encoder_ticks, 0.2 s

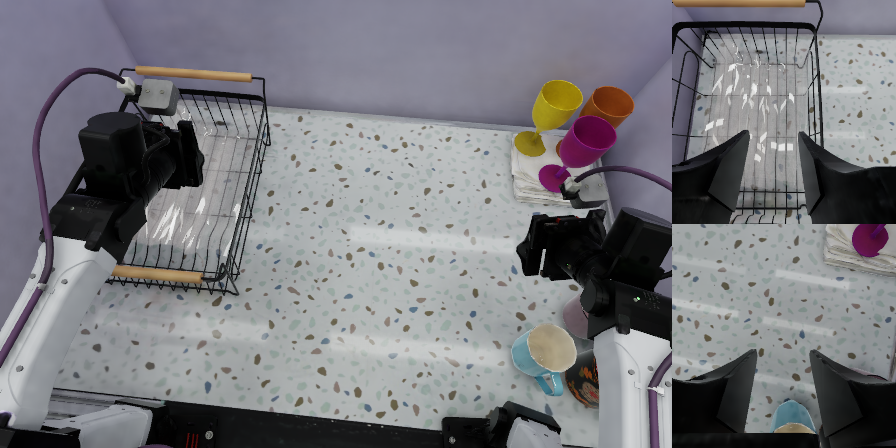R joints -19 61 56 -37 -20 -16, 296 -350 201, 77 9 -63, 11 -99 -1, 56. L joints -10 80 78 -25 -4 -2, 420 246 278, 88 -7 -47, -8 -100 -1, 49. Camera 5 -14 867, 44 1 -90, 1 -100 0
1832,2737,2684,1627,1826,1869,56,1939,2964,2931,1762,1997,2025,49

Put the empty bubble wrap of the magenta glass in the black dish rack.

done
